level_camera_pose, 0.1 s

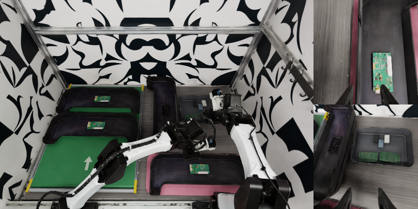R 252 695 479, -18 74 65, 98 9 16, 37. L 199 821 331, 55 84 -2, 1 -4 -100, 37. Camera 911, 1 79 61, 100 -1 0
R563674370482574565598509516037 L550705333555584498501496400037

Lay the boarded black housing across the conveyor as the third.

R563674370482574565598509516036 L550705335557582495498495400036
